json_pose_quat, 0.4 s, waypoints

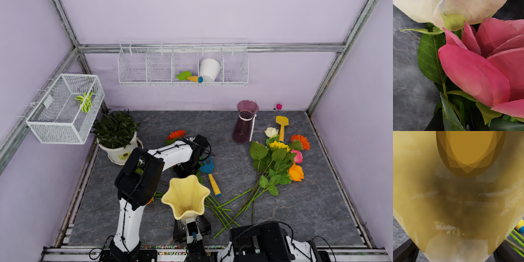R 137 97 62, 96 28 -3, 28 -96 2, 89. L 337 118 14, 15 14 -98, 62 -79 -2, 23. Camera -139 64 889, 64 0 -77, 0 -100 0
{"right": {"position": [0.137, 0.097, 0.062], "rotation": [0.092, -0.711, -0.107, -0.689], "gripper": 0.089}, "left": {"position": [0.337, 0.118, 0.014], "rotation": [0.044, -0.940, -0.325, -0.094], "gripper": 0.023}}

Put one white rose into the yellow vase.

{"right": {"position": [0.138, 0.096, 0.062], "rotation": [0.087, -0.711, -0.105, -0.689], "gripper": 0.023}, "left": {"position": [0.337, 0.116, 0.011], "rotation": [0.039, -0.940, -0.325, -0.093], "gripper": 0.000}}
